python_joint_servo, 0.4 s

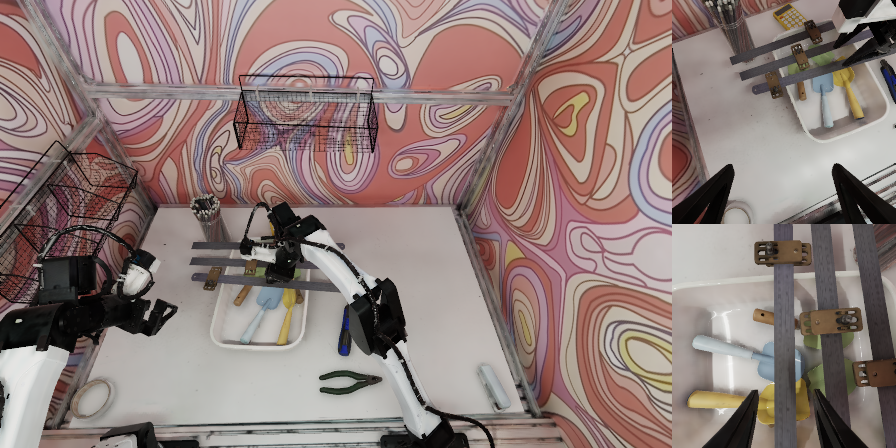R joints 36 138 133 -64 -21 -44, 406 67 129, 5 49 -87, 99 -10 0, 51. L joints 8 60 68 -65 18 26, 258 287 256, 56 -24 -80, -39 -92 1, 93. Camera -77 -74 910, 64 -4 -76, -3 -100 3
right.servo_j([0.629, 2.401, 2.314, -1.122, -0.372, -0.770])
right.gripper.move(0.051)
left.servo_j([0.148, 1.050, 1.182, -1.127, 0.317, 0.445])
left.gripper.move(0.093)

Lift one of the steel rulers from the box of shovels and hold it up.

right.servo_j([0.646, 2.396, 2.206, -0.996, -0.360, -0.756])
right.gripper.move(0.050)
left.servo_j([0.148, 1.050, 1.182, -1.125, 0.316, 0.445])
